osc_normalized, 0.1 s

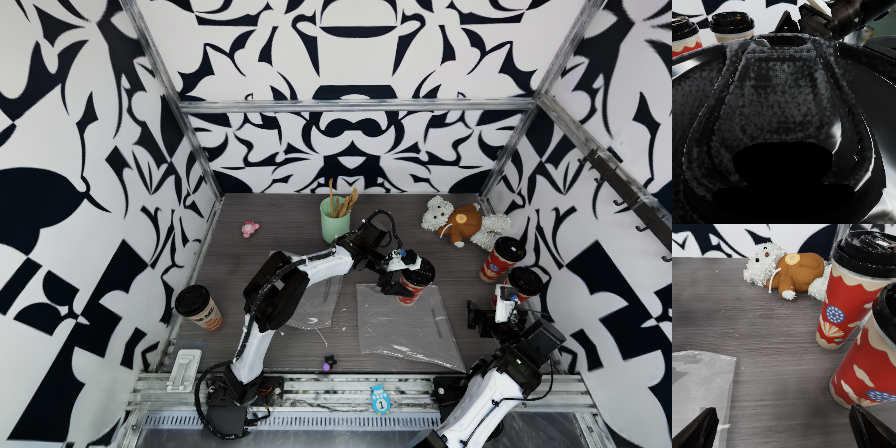R 193 -359 135, 89 -4 -45, -3 -100 4, 87. L 255 -157 149, -32 -87 -38, -94 35 0, 75. Camera -127 59 895, 62 0 -78, 0 -100 0

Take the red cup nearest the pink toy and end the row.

[0.008, 0.048, 0.018, -0.004, -0.017, 0.109, -1.00, 0.000, 0.000, 0.000, 0.000, 0.000, 0.000, -0.66]
